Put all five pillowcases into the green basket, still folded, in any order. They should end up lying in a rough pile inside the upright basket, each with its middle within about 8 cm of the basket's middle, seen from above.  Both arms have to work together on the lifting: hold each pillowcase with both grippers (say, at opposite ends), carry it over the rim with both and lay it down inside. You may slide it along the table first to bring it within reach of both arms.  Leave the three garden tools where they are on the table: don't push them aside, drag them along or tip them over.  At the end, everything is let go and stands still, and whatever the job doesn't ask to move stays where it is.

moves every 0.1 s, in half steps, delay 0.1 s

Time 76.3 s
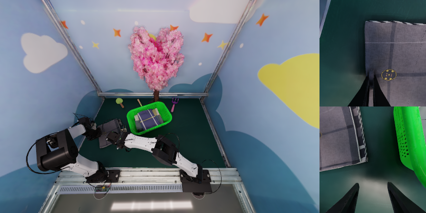C550 R437690323481589542595506531059 L372699333491597521587497548010

R493502503 L569480402504522499492
R493504503 L570480404504522499492
R493504503 L563480421504520497492
R490500502 L557482434504518497492
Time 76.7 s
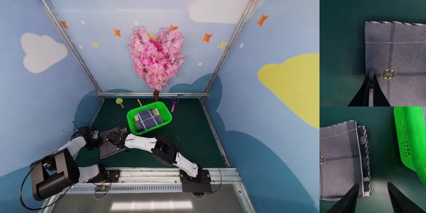C550 R437691323481589542595506531059 L382698316493597522591497540010

R490500502 L545486455502514498492
R491500504 L535488469502512498492
R493500503 L523488483501508496492
R493500503 L517488495502506498492
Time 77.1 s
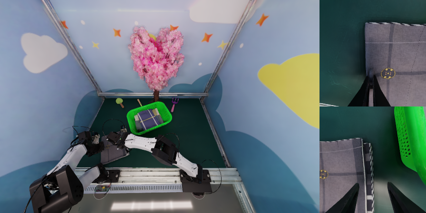C550 R437691323480589542595506531059 L387698308494597523593498536010

R494500501 L512488500504506497492
R496500501 L511486502504504497492
L509486502504504497492
L509486502504504497492
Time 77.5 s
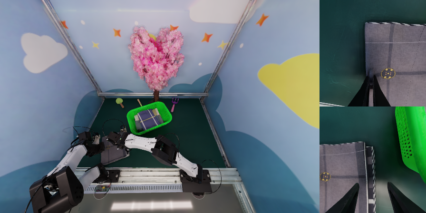C550 R436691323479588543595507531059 L388698308495597522594497535010

L507488503
L505490505
L501492506
L499492506
